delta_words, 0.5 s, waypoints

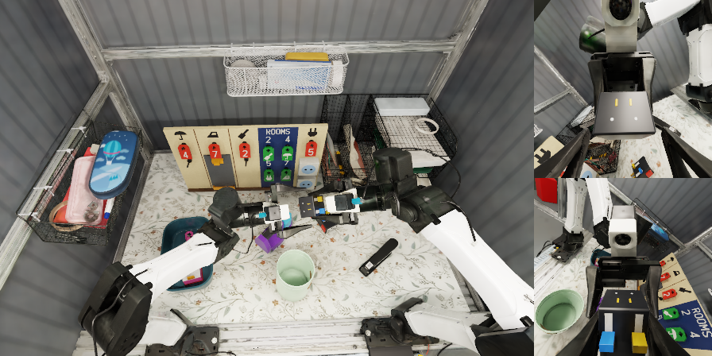R 104 544 337, -94 34 6, -13 -51 85, 48. L 79 570 347, 99 -11 8, 12 54 -83, 84. Camera 900, -1 79 61, 100 2 0

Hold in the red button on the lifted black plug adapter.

R tipaway 0 close 44 L right 15 down 2 away 4 tipnear 1 ccw 1 tipleft 1 close 3
